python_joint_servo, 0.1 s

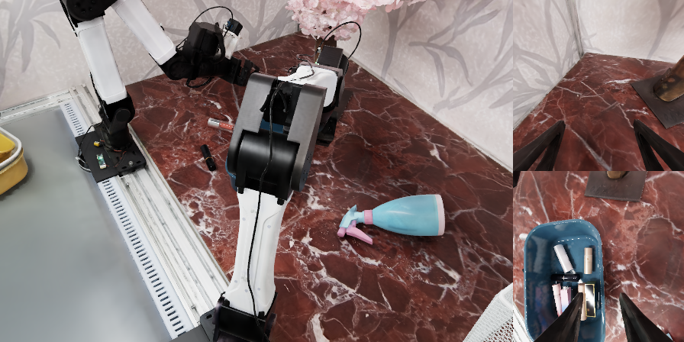R joints 39 110 85 -40 -12 -6, 337 8 104, 19 43 -88, 75 -65 -15, 51. L joints 0 87 23 40 -18 -7, 379 353 90, 86 30 -40, 32 -95 -2, 93. Camera -127 -553 738, 36 59 -72, 85 -52 0
right.servo_j([0.678, 1.918, 1.476, -0.690, -0.218, -0.107])
right.gripper.move(0.051)
left.servo_j([0.002, 1.526, 0.399, 0.692, -0.313, -0.119])
left.gripper.move(0.093)

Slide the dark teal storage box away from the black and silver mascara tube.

right.servo_j([0.686, 1.970, 1.466, -0.650, -0.229, -0.132])
right.gripper.move(0.052)
